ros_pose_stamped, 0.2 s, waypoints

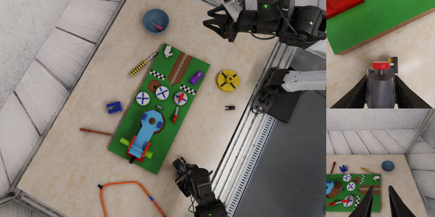R 351 -299 297, 87 3 -49, 1 -100 -3, 33. L 177 161 32, 43 -19 -88, -42 -91 -1, 50. Camera 318 72 845, 6 -12 -99, -89 -46 0
right_pose: {position: {x: 0.3507, y: -0.2994, z: 0.2970}, orientation: {x: -0.863, y: 0.001, z: -0.505, w: 0.016}}
right_gripper: {position: 0.0327}
left_pose: {position: {x: 0.1770, y: 0.1614, z: 0.0324}, orientation: {x: 0.947, y: -0.212, z: 0.238, w: 0.046}}
left_gripper: {position: 0.0500}

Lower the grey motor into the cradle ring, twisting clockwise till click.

right_pose: {position: {x: 0.3435, y: -0.2674, z: 0.2896}, orientation: {x: -0.874, y: -0.050, z: -0.478, w: 0.065}}
right_gripper: {position: 0.0323}
left_pose: {position: {x: 0.1907, y: 0.1469, z: 0.0702}, orientation: {x: 0.932, y: -0.215, z: 0.285, w: 0.067}}
left_gripper: {position: 0.0073}
